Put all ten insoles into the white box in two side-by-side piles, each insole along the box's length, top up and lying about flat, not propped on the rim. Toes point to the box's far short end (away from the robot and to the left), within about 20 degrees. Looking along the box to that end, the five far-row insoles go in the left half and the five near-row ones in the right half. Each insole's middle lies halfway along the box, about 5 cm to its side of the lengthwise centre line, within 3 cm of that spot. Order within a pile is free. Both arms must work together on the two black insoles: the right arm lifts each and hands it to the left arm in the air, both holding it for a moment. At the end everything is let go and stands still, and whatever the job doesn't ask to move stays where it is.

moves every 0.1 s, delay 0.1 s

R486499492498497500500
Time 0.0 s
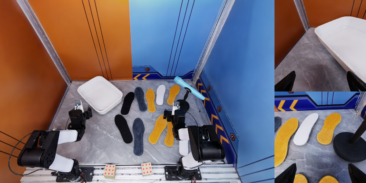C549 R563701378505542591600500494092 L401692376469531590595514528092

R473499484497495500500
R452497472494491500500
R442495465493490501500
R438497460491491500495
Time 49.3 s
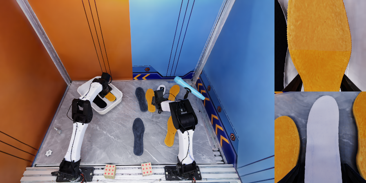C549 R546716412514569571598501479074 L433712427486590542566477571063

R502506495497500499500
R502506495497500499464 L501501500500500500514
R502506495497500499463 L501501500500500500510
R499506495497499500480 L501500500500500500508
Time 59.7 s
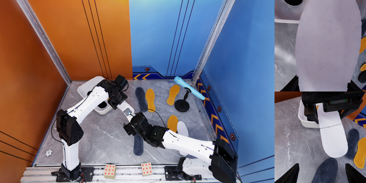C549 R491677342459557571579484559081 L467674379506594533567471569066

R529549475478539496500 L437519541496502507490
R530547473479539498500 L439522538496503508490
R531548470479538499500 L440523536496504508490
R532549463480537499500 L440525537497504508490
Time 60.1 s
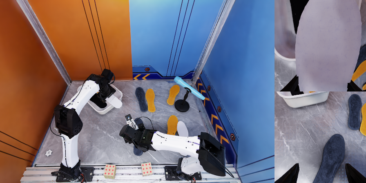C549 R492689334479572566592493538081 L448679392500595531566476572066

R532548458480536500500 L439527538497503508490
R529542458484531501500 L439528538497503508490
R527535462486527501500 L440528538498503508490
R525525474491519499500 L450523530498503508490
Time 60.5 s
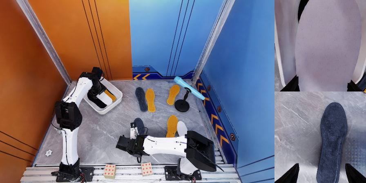C549 R496701321493584554600503508081 L426688406493596529566483573066

R526519485494513495500 L460519523498503507490
R525515493497508493500 L478511512498504505490
R524512495498505492500 L489507503498504504490
R523512496498503491500 L495505497497503503490
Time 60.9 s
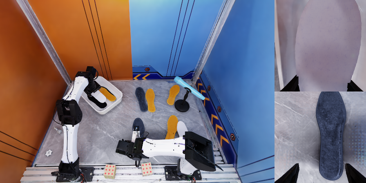C549 R497703319494586551600507499081 L417691412490595530567485572066

R522511496498503491500 L496505497497502502490
R518509497499502492500 L496505497497501502490
R513506498499501494500 L496505497497501502490
R509503499500500496500 L496505498498501502490
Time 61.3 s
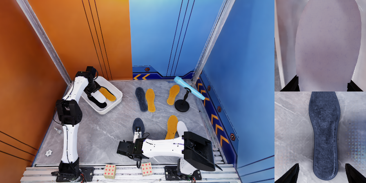C549 R501706318500587550600502497081 L417691412490595529569486571066

R504500500 L497505498
L497504499
R499499502 L498504499
R499499502 L498504499
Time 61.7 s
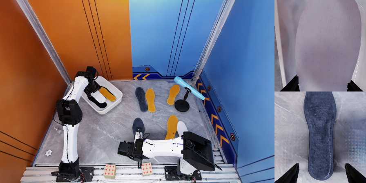C549 R502706317502587550600500497081 L416692412489595528569487571066

R499499502 L499503499
R499499502 L500502499
R499499502 L500502499
R499499502 L500502499
R499499501 L500502499
hold
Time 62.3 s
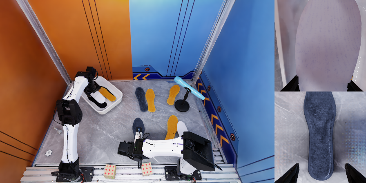C549 R502706317502587550600500497081 L416692411489595528569488571066

hold
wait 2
R499509499 L499511501498499500490
R498518497500501500500 L498522502496500501490
R497525498 L497533503494500502490
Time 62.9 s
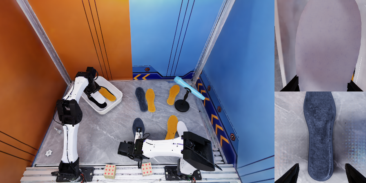C549 R503708317503586550600499497081 L416695411488596526569489571066

R495526499 L497538504494500502490
R494519501 L497533505496500502490
R493513501501502504500 L497527507498500502490
R494510501501502503500 L497521507
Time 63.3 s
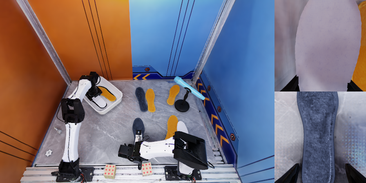C549 R503715317504587550600497497081 L415708411487598517569497572066

R495510500500502503500 L498519506
R496508500 L499512505
R499508499 L499505506
R500507498 L499499506
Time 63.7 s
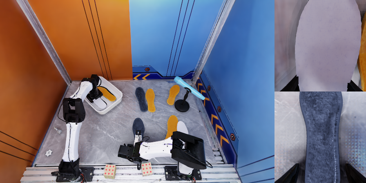C549 R501716318502586551600499497081 L415713411486598516569498572066

R502507497 L500499506
R502507497 L499499506
R502507497 L499499506
R502507497 L500499504
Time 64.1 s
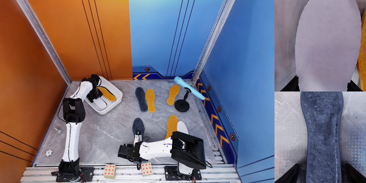C549 R501716318501585552600501496081 L415713412486597518569497572066

R503506497 L500500501
R503506497
R503506497
R502506497
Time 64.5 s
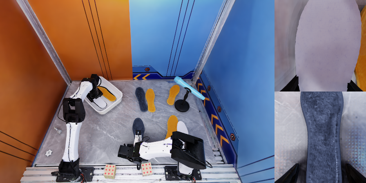C549 R501716318501585552600501496081 L415713413486597519569496572066

R503506497
R503506497
R502506497498500498461 L500500499499500500514
R503507497498500498461 L500500499499500500510
R502507496497500499479 L500500499499500500508
R502506496497500499483
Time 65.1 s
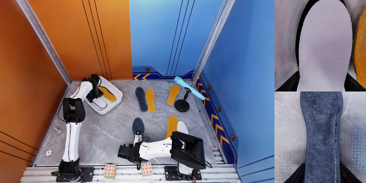C549 R501716318502585553600501496060 L415714412486597518569497572076

R503506496497500499483 L500498500
R503506496497500498483 L500497501
R503499499503500498490 L503482499
R503492502508500498490 L505468497502500500500
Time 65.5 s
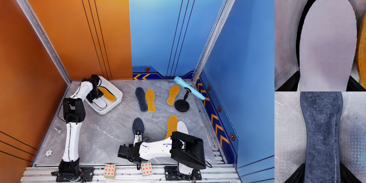C549 R501716318502585553600501496060 L415714411486598517569498572076

R503482507515500498490 L509450493503500500500
R502473512521500498490 L514437488504500500500
R502463517526500499490 L525428480505500498500
R501456522529500500490 L538420474507501496500
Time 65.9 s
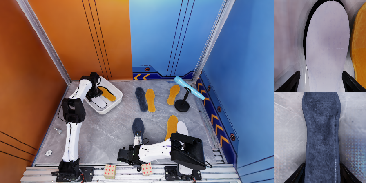C549 R501714319503577563600498498060 L416704409485598516570499572076

R498444529530495500490 L553425467508501494506
R495433535530490500490 L561435462507501492506
R491424541528482499490 L565450457504500491507
R487420546526477498490 L566460456503499489500
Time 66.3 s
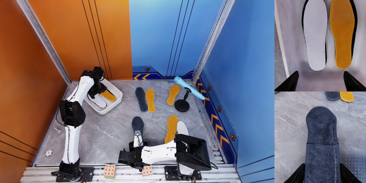C549 R501702326497562579600496506059 L433684401489597524573492568082

R484426549523473496490 L565463456502499489509
R479431548521469495490 L564461455503499488507
R475444546518466495490 L564459455503498488500
R471453543516463496490 L563459453503498488500
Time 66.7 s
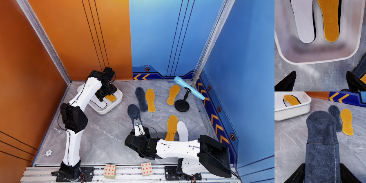C549 R502689339484551585596489525059 L451677391495597525574487566090

R468462541515461497490 L560464449502498489500
R465465539514460499490 L558467448503497490500
R466468530514464501490 L545471454503496492500
R467471523513468502490 L533477461502496493500
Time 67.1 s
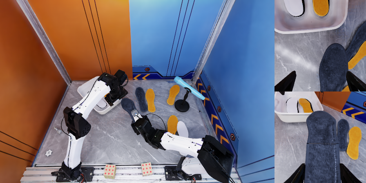C549 R500686353464549580584480550059 L471671377502596526575481563090

R470467512512476504490 L515484475501495495500
R474463507511483507490 L502488487501495497500
R479460505511490508490 L497489492501495497500
R483459508511494509490 L497488493501497497500
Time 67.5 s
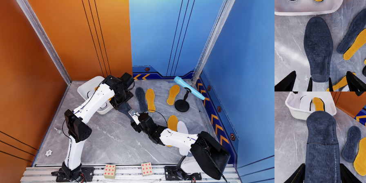C549 R495689355450550571571477567059 L478669370504596527574479564090

R486460509511496509490 L497489493501497498500
R487460509510497509490 L497488493502498498500
R489464509509498508490 L498489494502498498500
R494473506507499506490 L499492496
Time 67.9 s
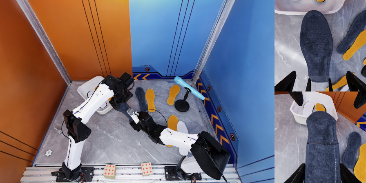C549 R492683357446544572570476567059 L477667369505596527572478566090

R498484502504500504490 L501496499
R500494500
L501503501
R501503499 L501503501
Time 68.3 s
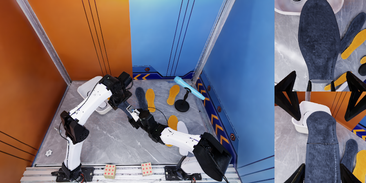C549 R491678358444539573571476567059 L477665369505596529571476566090

R501503499 L501503501
R501503499 L501503501
R501503499 L502502501
R501503499 L502500502
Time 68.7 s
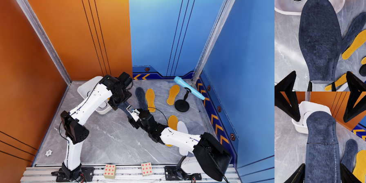C549 R491678358444539573571476567059 L477666369505596528571477567090

R501503499 L502500501
R501503499 L502500501
R501503499
R501503499
R501503499
R501503499
R501503499
R501503499
R501502500
R501502500 L500502501
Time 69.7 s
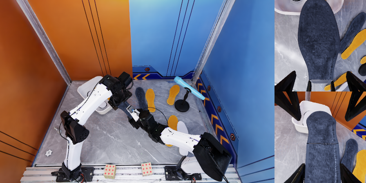C549 R492678358444539573571476567059 L477665369506596529571476566090

L500503501
L500502500
L500502500
hold
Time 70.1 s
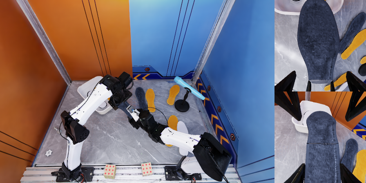C549 R492678358444539573571476567059 L477665369505596529571476566090

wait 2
L502509500
L505518500499500501500
L506525500
L506524500
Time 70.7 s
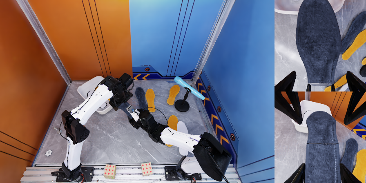C549 R492679358444539573571476567059 L478670369504596527572478566090

L505521503
L504517504
L503508503
L501503502
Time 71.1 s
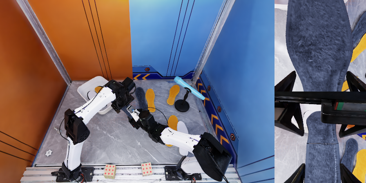C549 R492679358444539573571476567059 L480676370504596527572479566090

hold
L498499498
L498499497
L497499497
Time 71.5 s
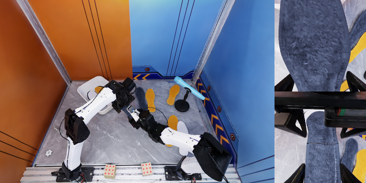C549 R492679358444539573571476567059 L480677370504596528572478566090

L498497497
L498496497
L498495498
L499495499
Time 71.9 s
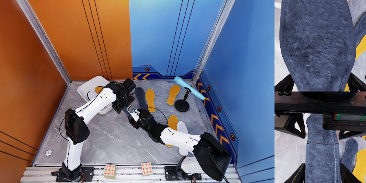C549 R492679358444539573571476567059 L480678370504596527571479567090

L499494499
L499495499
L500497499
hold
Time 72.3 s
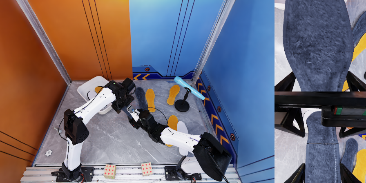C549 R492679358444539573571476567059 L480676370505596528571477566090

hold
hold
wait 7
L499501500499500500460
L499502500499500500460
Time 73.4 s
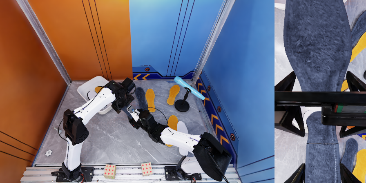C549 R492679358444539573571476567059 L480676370505596528571477566073

L500501500499500500472
L500501501499500500479
L500501501499500500479
L500501501499500500479
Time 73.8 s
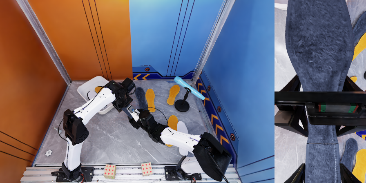C549 R492679358445539573571476566059 L480676370504596528571477566067

R499500499500500500528
R499500499500500500528
R499500499500500500521 L502501500
L503501501
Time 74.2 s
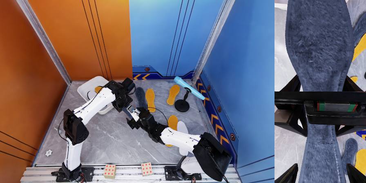C549 R492679358445539573571476566086 L480676369504596528571478567067

L502502501
L502501501
R509493490
R517485480499502500500
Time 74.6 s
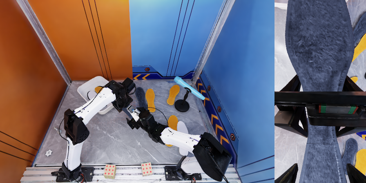C549 R492679358445539573571476566086 L480676369504596527571478567067

R527495487494510500500 L491500511
R532509500490518499500 L481500522
R535534515484525497494 L467502540503499501490
R538545522481529496494 L457504553506499502490
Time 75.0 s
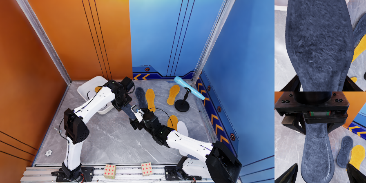C549 R499677355452542577578482560084 L476677374504596527570478568067

R540543527482531498492 L454508560509499503490
R539535529484532501495 L455509563512499503490
R538530531486532504494 L457508566514499504490
R538530532486531505500 L456506569516499505490
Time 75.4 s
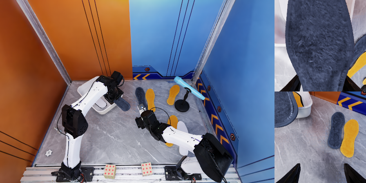C549 R511691363476558578592489537075 L460681391501595532567475570067

R542533535487530505500 L455505571517498506490
R546535538487528506500 L453503572517497506490
R540528533490523505500 L454501570517497507490
R531522527493516505500 L455500568517497507490
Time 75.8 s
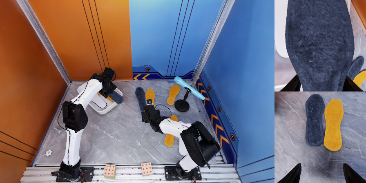C549 R526703375497569573600497507073 L446685411496590543564469570067

R513510516496508503500 L462499556514498506490
R502503509498503502500 L469498546512498506490
R497498506 L481495529509499505490
R497497504 L490493517507500504490
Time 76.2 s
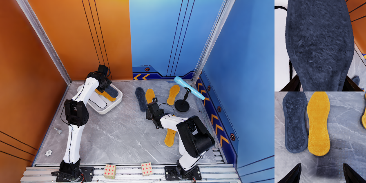C549 R530706378500571571600500500073 L436688425492585551563465569067

R498498503 L494492509505500503490
R498498503 L495492508505500503490
R498499503 L495493508505500503490
R499502501 L495493508505500503490
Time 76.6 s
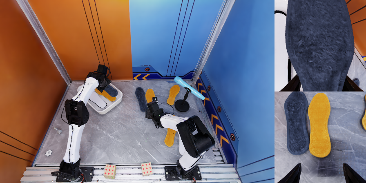C549 R529705379500570571600501500073 L436687426492585552564464568067

R500504499 L496494506504500502490
R501503498 L496496503
L497498501
L498499499
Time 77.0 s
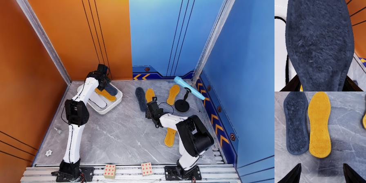C549 R529706379500571570600500500073 L435686428490583555565463567067

L498499498
L498498498
L499497499
L500494500
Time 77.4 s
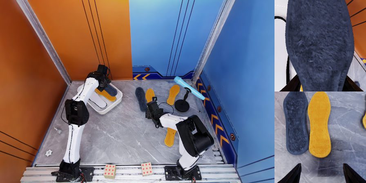C549 R529706379500571570600500500073 L435687427490583555565464567067

L501494499
L501494499
L501494500
R501509507 L499503501499500500490
R502518515501498500500 L498511502498501501490
R501525517 L497520503496501502490
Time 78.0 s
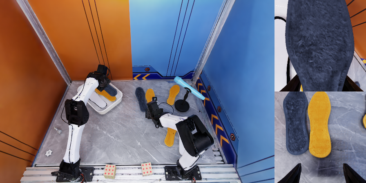C549 R529708380500572569600500500073 L434687427490583555565464567067

R501525518 L496529504495501502490
R498514514504498501500 L496539505493501503490
R497508512505498501500 L496551505491501504490
R499504514504499501500 L496556505491501504490
